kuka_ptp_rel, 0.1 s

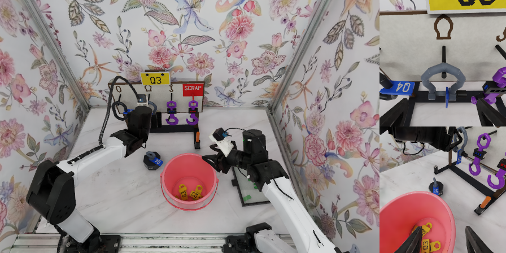R joints 14 57 50 -28 -39 -20, 259 -132 263, 47 76 -45, 83 -55 -6, 55. L joints -31 96 71 0 -32 -12, 464 127 259, 94 5 -34, 5 -100 -2, 89. Camera -130 -55 880, 64 0 -77, 0 -100 1

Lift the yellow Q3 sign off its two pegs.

R: PTP_REL {A1 0.56, A2 -0.62, A3 -1.09, A4 2.27, A5 -0.59, A6 -2.22}
R: GRIP(55.3)
L: PTP_REL {A1 -0.02, A2 -0.02, A3 0.11, A4 -0.12, A5 -0.01, A6 -0.01}
L: GRIP(89.2)
